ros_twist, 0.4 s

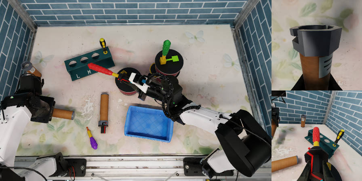R 323 23 179, 46 88 -13, 88 -42 24, 20. L 221 361 82, 15 13 -98, 98 -15 13, 37. Camera 10 -12 845, 37 1 -93, 0 -100 -1

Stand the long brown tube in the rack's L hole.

right_twist: {linear: {x: -0.006, y: -0.012, z: 0.016}, angular: {x: -0.16, y: 0.21, z: 0.06}}
right_gripper: {position: 0.008}
left_twist: {linear: {x: 0.057, y: -0.044, z: 0.051}, angular: {x: 0.26, y: -0.16, z: -0.61}}
left_gripper: {position: 0.027}
